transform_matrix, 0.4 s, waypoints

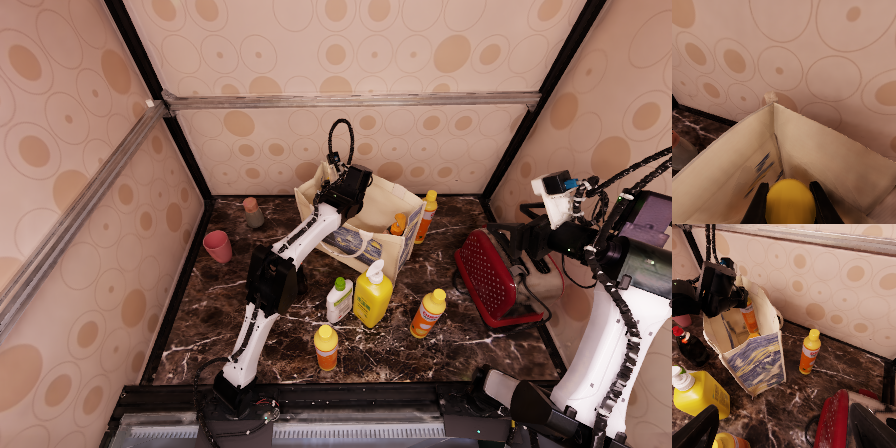R 254 -296 433, 80 45 -41, 49 -87 0, 95. L 567 66 252, 88 30 -36, 34 -94 4, 30. Camera -129 60 881, 64 -1 -77, -1 -100 0
right matrix: 0.352 0.493 0.796 0.254 0.202 -0.870 0.450 -0.296 0.914 0.002 -0.406 0.433; gripper: 0.095
left matrix: 0.321 0.340 0.884 0.567 0.160 -0.939 0.303 0.066 0.933 0.044 -0.356 0.252; gripper: 0.030

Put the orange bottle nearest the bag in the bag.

right matrix: 0.352 0.493 0.796 0.254 0.202 -0.870 0.450 -0.296 0.914 0.003 -0.406 0.433
left matrix: 0.330 0.367 0.870 0.572 0.152 -0.930 0.335 0.074 0.932 0.021 -0.363 0.238; gripper: 0.000
